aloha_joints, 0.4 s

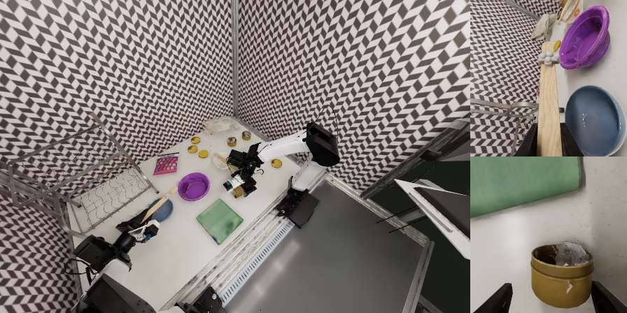R joints 27 84 46 -42 -14 -51, 215 -146 53, 3 29 -96, 98 -18 -3, 82. L joints 13 95 41 18 68 97, 372 231 141, 50 -83 -23, -51 -8 -85, 19. Camera -33 141 765, 45 -45 -77, -71 -71 0
[0.221, 1.659, 0.714, 0.313, 1.184, 1.687, 0.20, 0.479, 1.464, 0.798, -0.727, -0.248, -0.895, 0.86]

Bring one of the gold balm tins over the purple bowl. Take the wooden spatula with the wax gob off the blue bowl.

[0.221, 1.659, 0.714, 0.318, 1.184, 1.687, 0.00, 0.168, 1.452, 0.433, -0.001, -0.958, -1.046, 0.87]
